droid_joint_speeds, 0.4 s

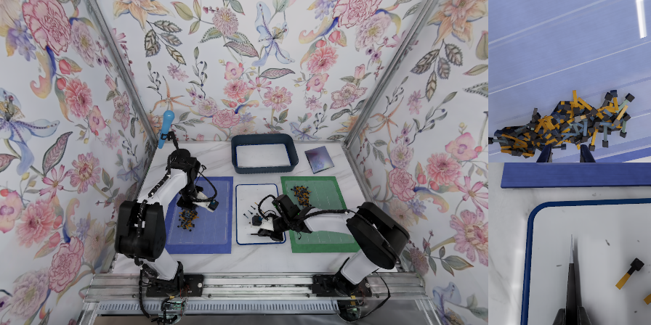R joints 42 93 38 -5 -30 -40, 190 -16 22, -2 66 -75, 100 1 -2, 8. L joints -9 94 68 -65 0 101, 278 266 91, 0 0 -100, -94 33 0, 21. Camera -138 65 873, 64 -1 -76, 0 -100 1

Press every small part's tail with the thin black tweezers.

[0.00, -0.12, 0.08, -0.19, 0.00, 0.00, 0.78, 0.00, 0.00, 0.00, 0.00, 0.00, 0.00, 0.78]
